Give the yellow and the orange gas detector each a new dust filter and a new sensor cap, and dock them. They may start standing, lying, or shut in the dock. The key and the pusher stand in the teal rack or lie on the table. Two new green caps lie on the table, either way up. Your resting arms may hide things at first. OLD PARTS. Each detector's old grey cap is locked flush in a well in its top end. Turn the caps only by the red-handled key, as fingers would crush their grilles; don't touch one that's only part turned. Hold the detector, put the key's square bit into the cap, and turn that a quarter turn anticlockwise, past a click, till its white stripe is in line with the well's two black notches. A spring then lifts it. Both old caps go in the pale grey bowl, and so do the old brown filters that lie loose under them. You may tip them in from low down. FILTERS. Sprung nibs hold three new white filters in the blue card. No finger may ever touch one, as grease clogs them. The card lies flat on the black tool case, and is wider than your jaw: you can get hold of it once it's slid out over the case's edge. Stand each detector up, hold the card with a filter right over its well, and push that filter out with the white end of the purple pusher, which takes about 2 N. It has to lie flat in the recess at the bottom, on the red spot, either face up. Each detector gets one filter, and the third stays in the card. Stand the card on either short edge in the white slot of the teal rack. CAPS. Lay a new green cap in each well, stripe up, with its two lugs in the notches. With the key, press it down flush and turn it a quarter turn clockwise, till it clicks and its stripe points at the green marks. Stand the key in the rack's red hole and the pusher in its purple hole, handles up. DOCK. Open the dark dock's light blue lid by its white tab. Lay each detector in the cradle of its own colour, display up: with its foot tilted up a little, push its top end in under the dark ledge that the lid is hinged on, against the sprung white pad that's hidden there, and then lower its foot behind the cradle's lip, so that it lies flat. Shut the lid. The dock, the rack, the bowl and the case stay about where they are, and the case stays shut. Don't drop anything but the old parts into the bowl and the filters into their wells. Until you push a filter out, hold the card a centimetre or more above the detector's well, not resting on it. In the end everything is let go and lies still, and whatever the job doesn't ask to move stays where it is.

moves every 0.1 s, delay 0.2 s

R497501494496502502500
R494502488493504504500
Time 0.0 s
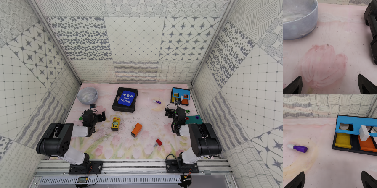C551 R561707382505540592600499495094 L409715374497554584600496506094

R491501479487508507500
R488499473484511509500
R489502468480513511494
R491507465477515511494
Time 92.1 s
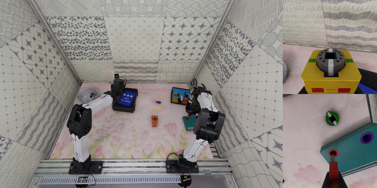C551 R589704364500600500591500458011 L446679420480545587598507519052

L451508514506477500490
L450508512507477500490
L450508511507477500490
L450507509507477501490
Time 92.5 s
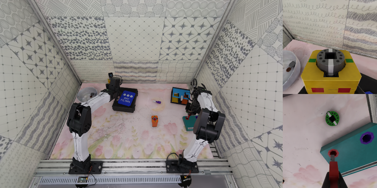C551 R589704364500600500591500458011 L433681422464545582593508536052

L450507508508477501490
L464505507508482501490
L466506505508483501490
L469506505508484501490
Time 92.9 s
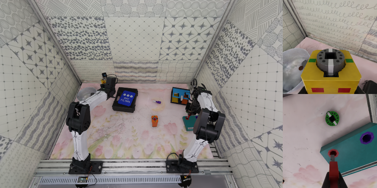C551 R589704364500600500591500458011 L419682423451544575586509550052

L469506505508485501490
L474507505507487501490
L476507504507487501490
L480507504507488501490
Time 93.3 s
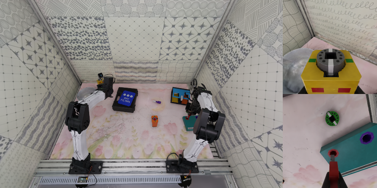C551 R589704364500600500591500458011 L411683422444543571581509558052

L481508504507488501490
L481508504506489501490
L481508504506489501490
L481507504506489502490
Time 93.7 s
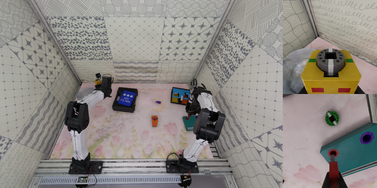C551 R589704364500600500591500458011 L407683422441543569578508562052

L482507504507489502490
L483506504507490502490
L486506505507491502490
L488506505507492502490
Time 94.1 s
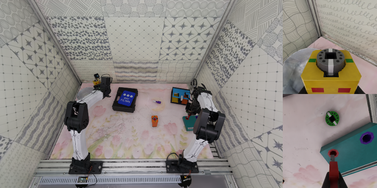C551 R589704364500600500591500458011 L404684421438543566576509565052

L490506505507492501490
L491506505507492501490
L491506505507492501490
L491506505506493502490
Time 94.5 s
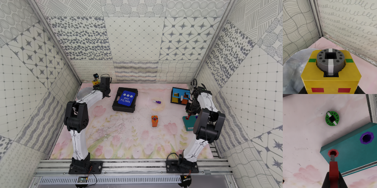C551 R589704364500600500591500458011 L403684421438543566575509566052

L492504505506494502490
L495498505506495501490
L497493504506497500490
L499492503505498500490
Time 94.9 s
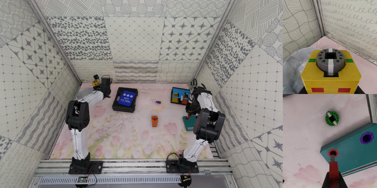C551 R589704364500600500591500458011 L401687422434541563572509569052

L500494502503500500490
L501497501
L502499501
hold
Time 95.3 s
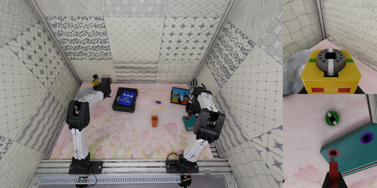C551 R589704364500600500591500458011 L401686422432538563570506571052

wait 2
R501501500 L488503497500497500490
R502502501501499500490 L474505494500493499490
R502503501 L462508490501489499490
R502504501 L455510487501487499490
R501502502 L456513484500486500490
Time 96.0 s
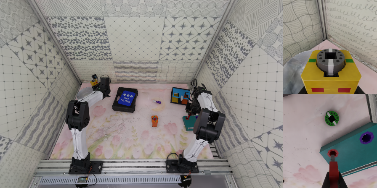C551 R589705363500600499590500457011 L397685422431537562568505573052

R501501502 L459517483499487500490
R501500503 L468522482492493501490
R501500502 L474528481484498502490
R500501502 L485531481477503502490
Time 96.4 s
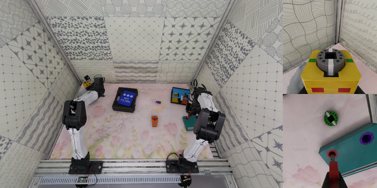C551 R589705363500600500590500457011 L383686419423537553558503582052

R500502502 L494532482472508502490
R500503501 L500532485470512501490
R500504501 L501531488468515501490
R499507501 L500530490468516501490
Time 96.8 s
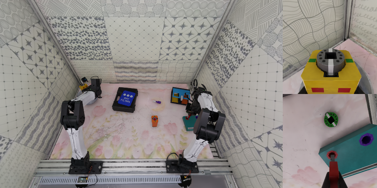C551 R590705364500600500591500458011 L377692415422542546557517581052

R499509501 L499528491468516500490
R499512500 L499524494470517500490
R500513501 L500521496470518499490
R500509502 L500519496470519499490
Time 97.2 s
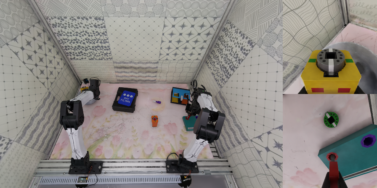C551 R589708364500600500591500458011 L376698412427553543565537566052

R500505503 L500518496470520499490
R500501502 L501516495470520499490
L501516493470521498490
L503513492470522498490
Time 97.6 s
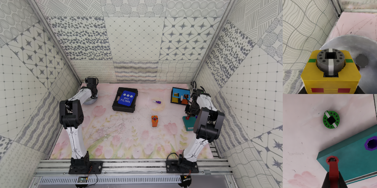C551 R589710364500600500591500458011 L374700413433563540574550545052

L504512491471522497490
L505511490471523497490
L505511490472523497490
L503511490472524499490
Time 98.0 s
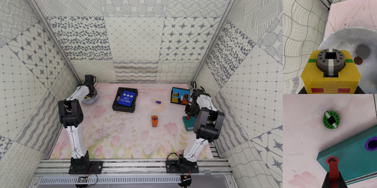C551 R589711364500600500591500458011 L373699413440571536580558519052

L501511491473525501490
L499510491475526503490
L498509492476526504490
L498506492477526505490
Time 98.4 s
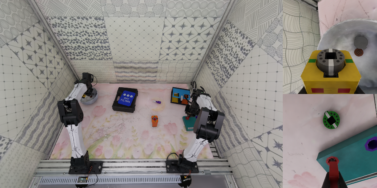C551 R589711364500600500591500458011 L372699413445577532579560490052

L498503494478526505490
L498502494479526506490
L498502494479526506490
L498508496479527506490
